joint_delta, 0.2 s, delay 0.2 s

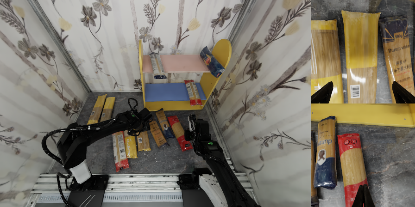R joints 2 50 29 -25 -2 -3, 270 -284 128, 69 8 -72, 11 -99 0, 0. L joints -47 106 80 -50 -11 -61, 296 36 94, 31 -2 -95, 23 -97 10, 94. Camera -58 -61 800, 64 -1 -77, -1 -100 1

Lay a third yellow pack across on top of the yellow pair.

R495497523490488491500 L500500500500500500501
